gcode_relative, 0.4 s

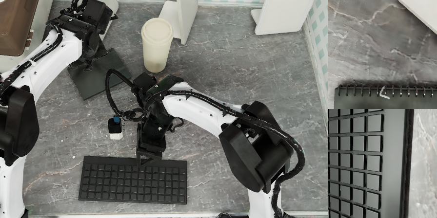R 194 1 42, -48 34 -81, 86 1 -51, 59. L 486 174 75, 38 23 -89, 49 -87 -1, 59. Camera -1 -1 851, 38 -7 -92, -1 -100 7

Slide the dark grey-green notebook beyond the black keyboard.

T1 G91 G1 X2.2 Y0.0 Z13.4 A0.1 B-0.1 C0.1 S59.6
T2 G91 G1 X6.0 Y2.3 Z-8.2 A-0.2 B0.6 C0.0 S60.4
